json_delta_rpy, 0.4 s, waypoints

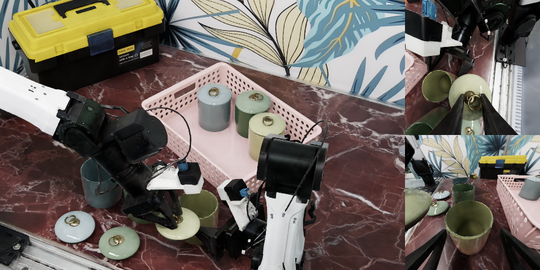R 198 -116 60, 24 95 -20, 97 -25 0, 89. L 105 -80 139, 12 -59 -80, -98 -19 0, 30. Camera -595 -475 1060, 67 32 -67, 42 -91 -1

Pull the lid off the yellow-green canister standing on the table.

{"right": {"position": {"x": 3.1, "y": -49.7, "z": 10.5}, "rotation": {"roll": -3.1, "pitch": 1.6, "yaw": -1.9}}, "left": {"position": {"x": -17.5, "y": 2.1, "z": -39.8}, "rotation": {"roll": 0.3, "pitch": 0.5, "yaw": 1.9}, "grip": 0.13}}
